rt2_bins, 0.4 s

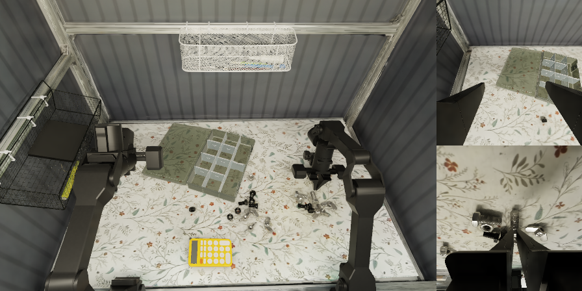R 357 -305 54, -35 1 -94, -5 -100 1, 4. L 349 297 292, 76 -2 -65, -2 -100 1, 86. Camera -116 66 887, 63 -1 -77, -2 -100 0

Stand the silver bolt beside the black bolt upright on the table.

0 126 127 126 128 121 131 182 128 128 128 128 128 128 0
